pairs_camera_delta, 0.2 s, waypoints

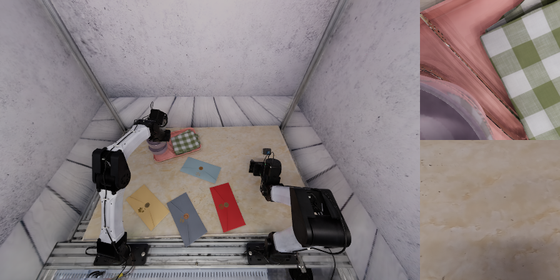R 273 119 828, 8 -36 93, 100 4 -7, 88. L -266 -8 914, 3 22 97, 100 6 -5, 6. Camera 802, -1 -66 -75

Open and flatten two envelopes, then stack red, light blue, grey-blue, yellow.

R: position x=+0 y=+0 z=+0 | L: position x=-4 y=+23 z=+27 rotation rx=-2.1 ry=-0.3 rz=-0.4 grip=-6
